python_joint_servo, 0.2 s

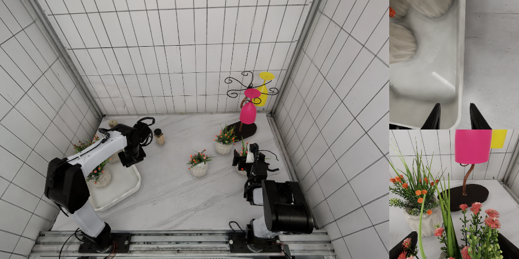R joints -5 84 11 63 -7 3, 360 -312 116, 98 5 -19, 4 -100 -5, 93. L joints -23 100 82 -74 -17 -60, 306 225 121, 9 28 -96, 58 -80 -18, 33. Camera -133 -94 862, 65 3 -76, 0 -100 -4
right.servo_j([-0.083, 1.472, 0.196, 1.093, -0.127, 0.047])
right.gripper.move(0.093)
left.servo_j([-0.406, 1.752, 1.435, -1.295, -0.305, -1.042])
left.gripper.move(0.033)

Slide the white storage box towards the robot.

left.servo_j([-0.378, 1.775, 1.381, -1.202, -0.304, -1.008])
